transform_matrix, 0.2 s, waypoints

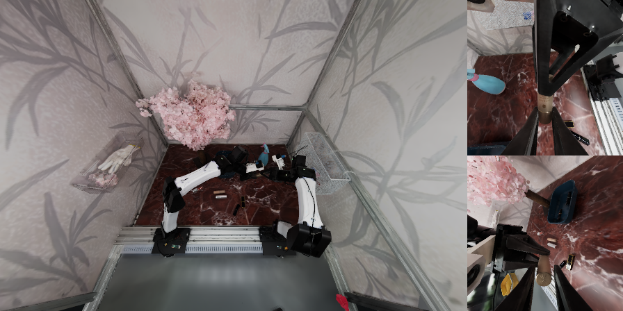R 252 -218 278, 40 78 -49, 24 -60 -77, 30. L 255 -172 252, 0 -78 -62, -100 4 -6, 19. Camera -131 -36 899, 64 -2 -77, -1 -100 2
right matrix: 0.887 0.237 0.395 0.252 -0.187 -0.599 0.779 -0.218 0.421 -0.765 -0.487 0.278; gripper: 0.030
left matrix: -0.068 -0.998 0.003 0.255 -0.622 0.040 -0.782 -0.172 0.780 -0.055 -0.623 0.252; gripper: 0.019

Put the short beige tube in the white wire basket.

right gripper: 0.011
left matrix: -0.068 -0.998 0.004 0.255 -0.621 0.040 -0.783 -0.172 0.781 -0.056 -0.622 0.252; gripper: 0.005
